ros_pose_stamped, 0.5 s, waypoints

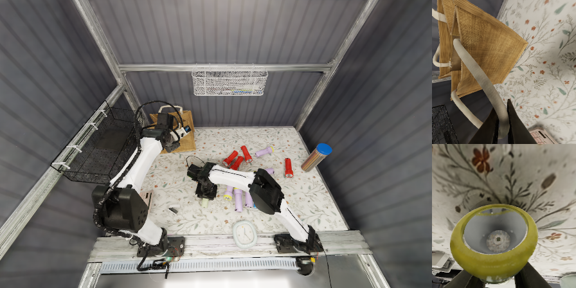R 209 113 15, -16 11 -98, -17 -98 -8, 34. L 435 286 223, 58 13 -80, -65 -53 -55, 10. Camera -51 61 796, 63 -1 -78, -2 -100 0
right_pose: {position: {x: 0.2089, y: 0.1132, z: 0.0154}, orientation: {x: -0.992, y: 0.083, z: 0.085, w: 0.047}}
right_gripper: {position: 0.0342}
left_pose: {position: {x: 0.4348, y: 0.2863, z: 0.2229}, orientation: {x: -0.841, y: 0.442, z: -0.238, w: 0.203}}
left_gripper: {position: 0.0099}

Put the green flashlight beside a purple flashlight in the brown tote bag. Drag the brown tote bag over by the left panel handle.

right_pose: {position: {x: 0.2282, y: 0.1243, z: 0.0709}, orientation: {x: -0.993, y: 0.047, z: 0.037, w: 0.100}}
right_gripper: {position: 0.0000}
left_pose: {position: {x: 0.4322, y: 0.2910, z: 0.2261}, orientation: {x: -0.846, y: 0.443, z: -0.224, w: 0.195}}
left_gripper: {position: 0.0000}
